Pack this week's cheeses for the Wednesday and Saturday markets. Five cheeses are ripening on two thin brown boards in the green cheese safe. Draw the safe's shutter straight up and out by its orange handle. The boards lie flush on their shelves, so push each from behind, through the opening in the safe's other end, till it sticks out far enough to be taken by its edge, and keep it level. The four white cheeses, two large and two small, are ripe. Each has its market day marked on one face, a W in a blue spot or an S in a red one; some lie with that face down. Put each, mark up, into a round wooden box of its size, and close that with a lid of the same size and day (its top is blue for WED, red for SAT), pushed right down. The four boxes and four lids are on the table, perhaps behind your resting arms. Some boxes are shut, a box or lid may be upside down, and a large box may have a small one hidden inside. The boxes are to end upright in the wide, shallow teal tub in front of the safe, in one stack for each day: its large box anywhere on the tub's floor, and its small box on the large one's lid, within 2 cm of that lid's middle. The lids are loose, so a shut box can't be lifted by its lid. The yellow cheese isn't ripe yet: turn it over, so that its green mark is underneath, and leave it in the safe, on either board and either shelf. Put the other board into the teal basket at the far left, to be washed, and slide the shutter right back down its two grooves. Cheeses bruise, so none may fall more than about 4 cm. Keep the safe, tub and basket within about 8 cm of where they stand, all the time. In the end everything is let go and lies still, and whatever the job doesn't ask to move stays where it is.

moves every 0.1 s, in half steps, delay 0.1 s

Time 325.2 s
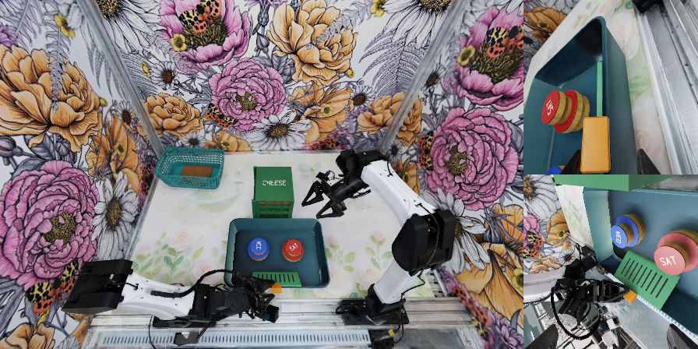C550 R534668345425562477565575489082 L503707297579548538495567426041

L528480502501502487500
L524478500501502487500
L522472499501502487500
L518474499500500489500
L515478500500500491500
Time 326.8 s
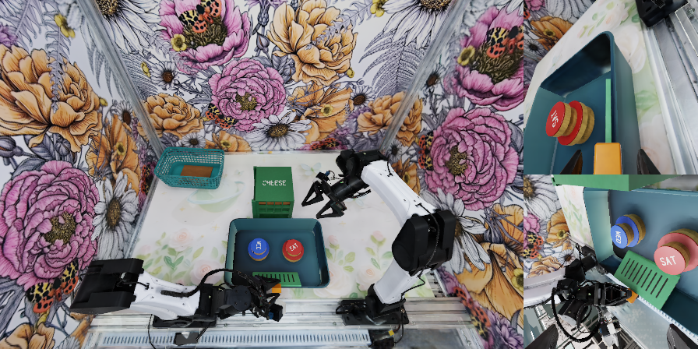C550 R534668345425562477565575489082 L507705298582544537498567426032

L497502501500500500484
L497506497499500502492
L496506498499500502492
L496506498499500502492
L496506498
L496506498
L497492503
L497480507
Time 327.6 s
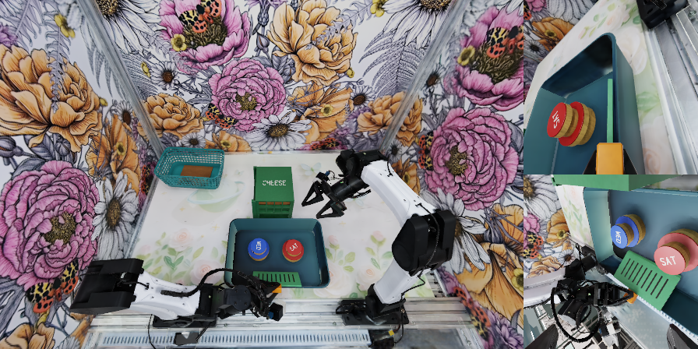C550 R534668345425562477565575489082 L507704298582543537498567426015

L499452508
L504426511
L499394517501496498490
L489386524497494501490
L465402534492480503490
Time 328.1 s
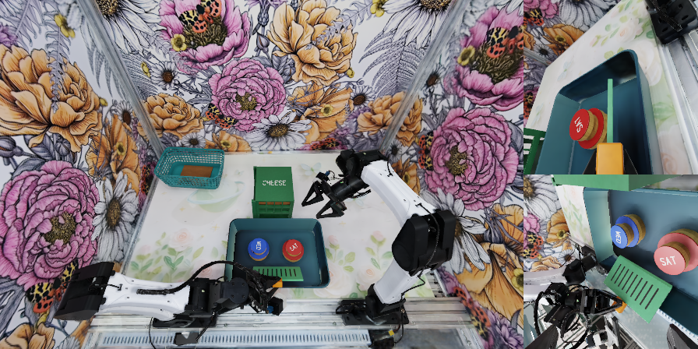C550 R534668345425562477565575489082 L508691300584540537502566425015

L448422542485470504490
L432438548479460502490
L425438558476454500490
L424430562476450496490
L425422563475448491490
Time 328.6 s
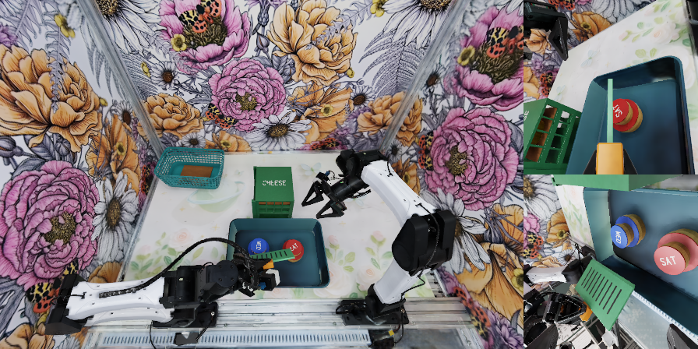C550 R534668345425562477565575489082 L499672308577542549518559421015

L425420558476448489490
L425422558476448489490
L428424562476450489490
L432430563477450487490
L443444567476452489490
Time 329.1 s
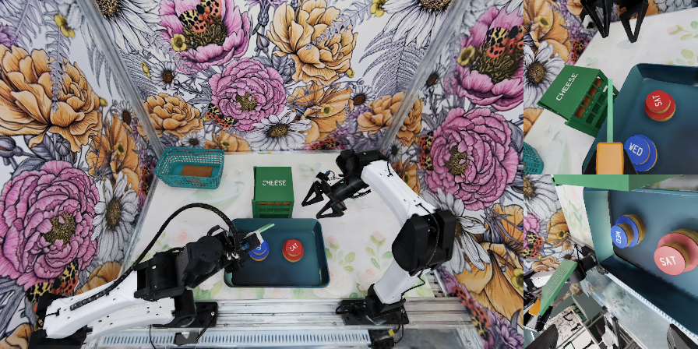C550 R534668345425562477565575489082 L485655320562543566548545425015

L457458566475456488490
L475472546480470491490
L484476550483472488490
L489476559484470486490
L489472554489474486490
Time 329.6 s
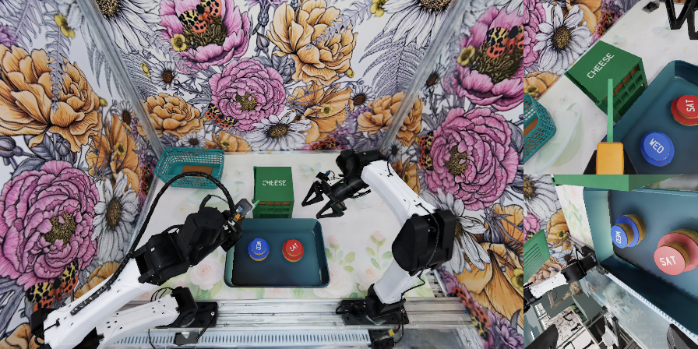C550 R534668345425562477565575489082 L479650333544551573568534435016

L496468562490472482490
L502478569488472483490
L503476567490472482490
L504478574490470482490
L505476577493468481490
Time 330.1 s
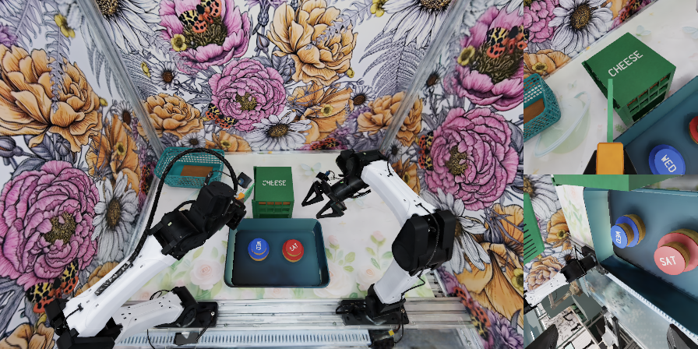C550 R534668345425562477565575489082 L478649346533557575580526446016

L505472575495470482490
L504474579495468482490
L501474584493464481490
L499474579494466484490
L497482580493464486490
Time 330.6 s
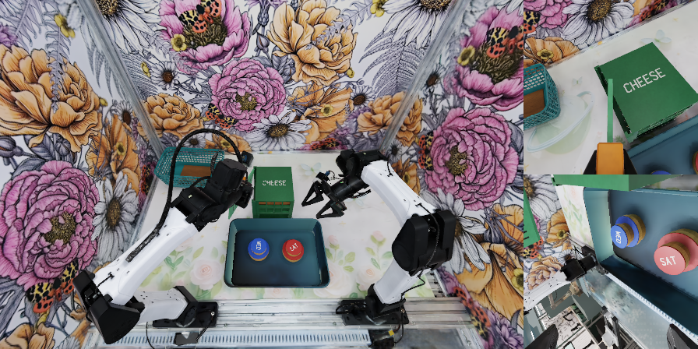C550 R534668345425562477565575489082 L480648362522562575591515461016

L495488579491462487490
L490486575492462490490
L489488572491464491490
L486492560490466493490
L485492552492468494490
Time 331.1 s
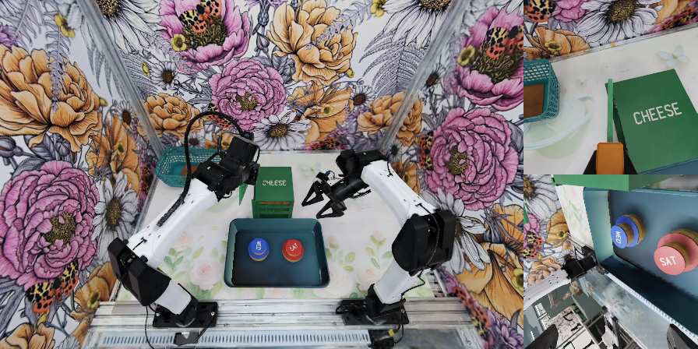C550 R534668345425562477565575489082 L482648378513566574597506478016

L483496543494472495490
L481498531495476498490
L487500525496480498490
L491502520497484501490
L495504515497486501490
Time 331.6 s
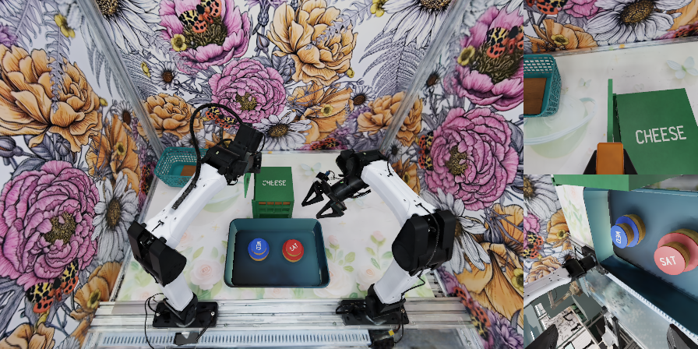C550 R534668345425562477565575489082 L483648385507569572599501489016

L498506514499488502490
L500504515499488502490
L500502515502488501490
L499498513502490501490
L496496509502492501490
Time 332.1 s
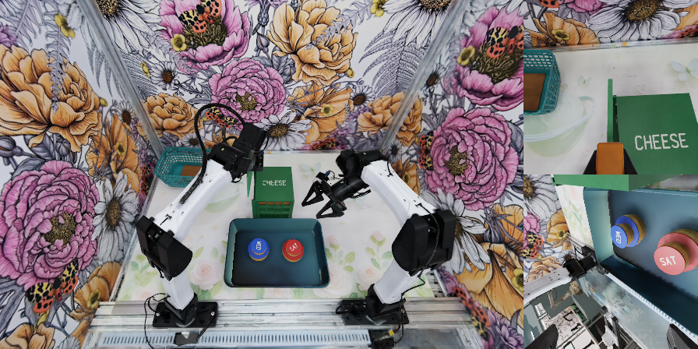C550 R534668345425562477565575489082 L484650387504571570600500494016

L495492506504494502490
L495492506504494502490
L493492506503494503490
L493492506503494503490
L496494505503496503490
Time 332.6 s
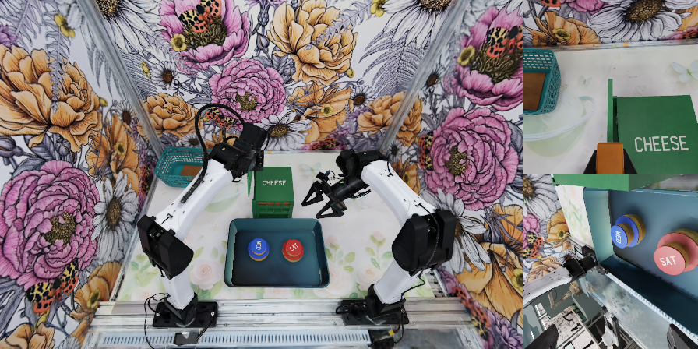C550 R534668345425562477565575489082 L484650388504571570600500495016

hold
hold
hold
hold
hold
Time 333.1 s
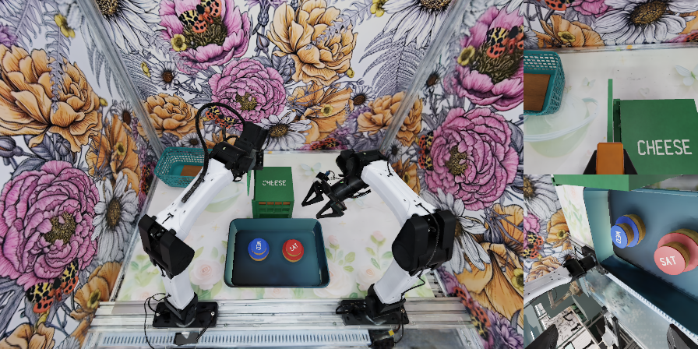C550 R534668345425562477565575489082 L483649388501570571600502497016

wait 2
L504514500498498499490
L506528501496498498490
L508542501495496498490
L508552501495498498490
L514548504
L517540506
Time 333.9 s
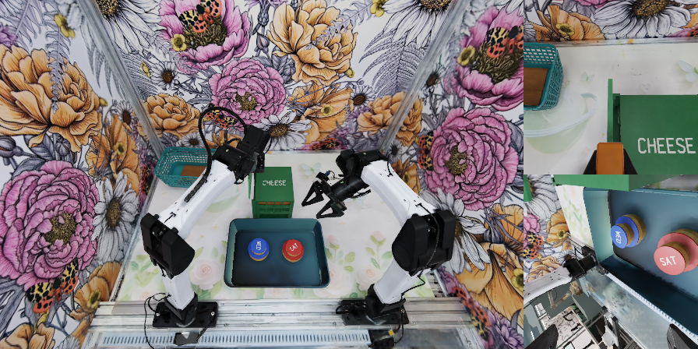C550 R534668345425562477565575489082 L484655388500572569600502498016

L525520507
L530512507
L532508508
L531504510
L523496508
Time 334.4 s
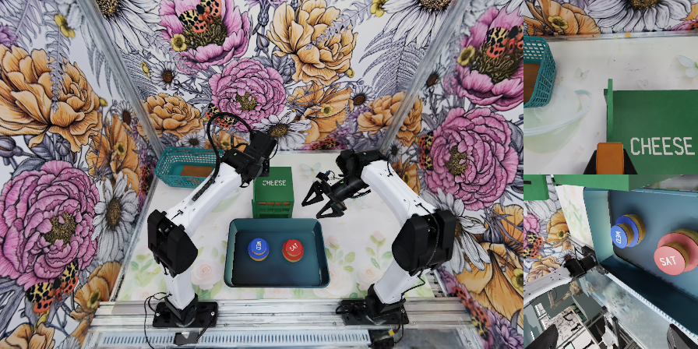C550 R534668345425562477565575489082 L487659388499573568600503498016

L521494503502502495490
L518494508501504492490
L518494515501504492490
L517494521501504492490
L517494525502504490490
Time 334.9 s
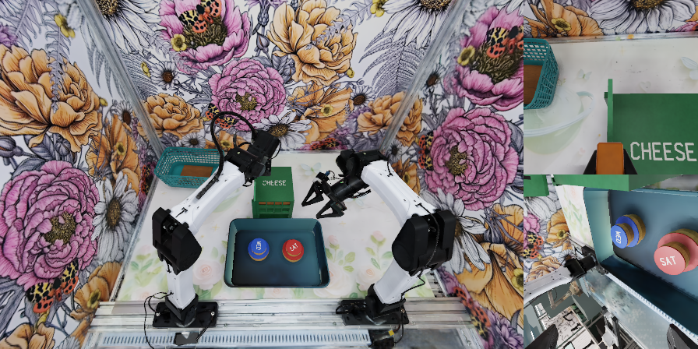C550 R534668345425562477565575489082 L488659389497573569600505499016

L518494528502506490490
L518496528502506490490
L520496529502506490490
L520496529502508490490
L519496522502508490490
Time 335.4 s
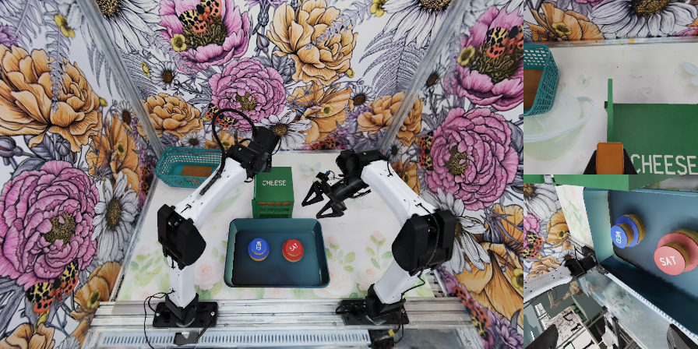C550 R534668345425562477565575489082 L488659393496572569600505500016

L519496515502508490490
L517500510508506488490
L517502506512506488490
L514506502518506489490
L513494499523506488490
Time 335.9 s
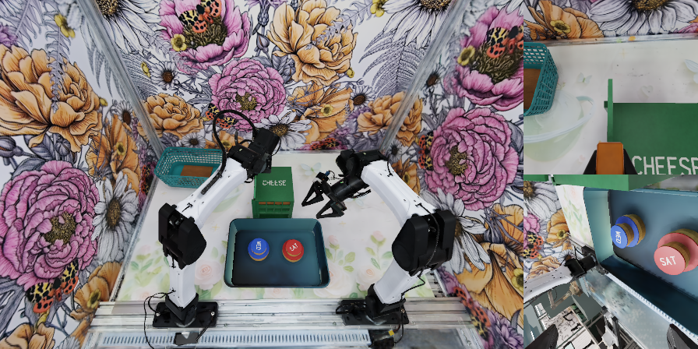C550 R534668345425562477565575489082 L488662393496573568600506499016

L511482500528504486490
L510476498530502487490
L510478498529502489490
L508476497529502489490
L507474494529502489490
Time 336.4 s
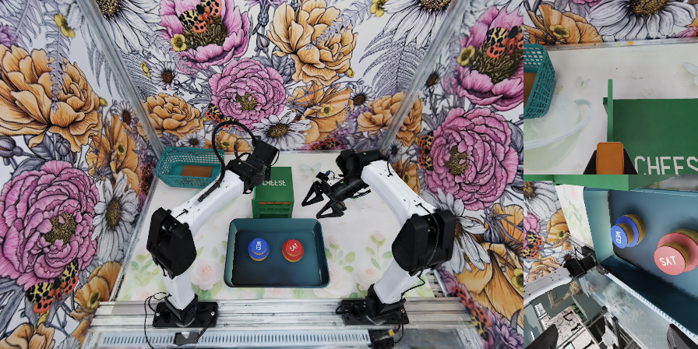C550 R534668345425562477565575489082 L488666391498567575600505498016

L507474494530500487490
L506472492529502489490
L504472491526500490490
L501470492520500489490
L498470490516500490490
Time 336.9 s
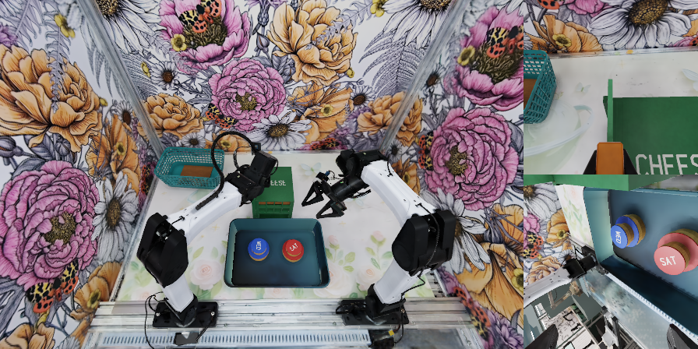C550 R534668345425562477565575489082 L488667389498559581600505499016

L498470490514500489490
L500472491513500491490
L499472493510502492490
L501474494510502492490
L501474494510502492490
